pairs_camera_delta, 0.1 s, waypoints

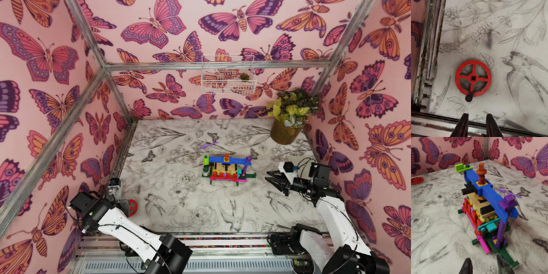R 273 168 763, -83 -18 52, 49 -68 55, 23. L -344 286 731, -12 21 97, 99 -6 14, 21. Camera 885, -2 -63 -78

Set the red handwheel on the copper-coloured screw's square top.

R: rotation rx=+0.2 ry=+0.1 rz=-0.3 grip=+1 | L: position x=+5 y=-9 z=+3 rotation rx=+9.8 ry=+5.9 rz=+4.9 grip=+1
